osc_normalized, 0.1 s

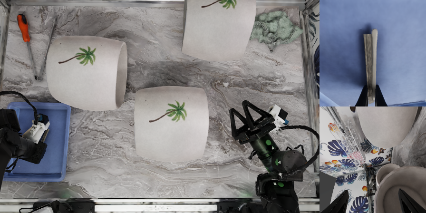R 316 -231 202, 86 51 -3, -13 16 -98, 75. L 200 401 18, -9 4 -100, -32 -95 -1, 11. Camera 199 5 902, 17 -2 -98, 0 -100 2

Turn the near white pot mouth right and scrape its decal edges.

[0.000, 0.000, 0.000, 0.000, 0.000, 0.000, -0.62, 0.002, -0.002, 0.002, 0.000, 0.000, 0.000, 1.00]
